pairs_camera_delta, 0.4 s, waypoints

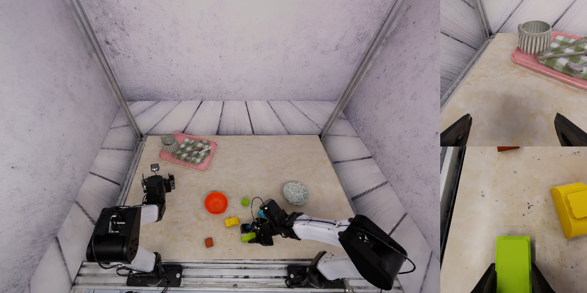R 130 388 821, -60 55 58, -7 -76 65, 31. L -294 149 922, -25 -39 88, 97 -14 22, 88. Camera 895, 0 -65 -76

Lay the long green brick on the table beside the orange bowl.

R: rotation rx=-0.2 ry=+0.1 rz=+0.1 grip=+29 | L: position x=+0 y=+0 z=+0
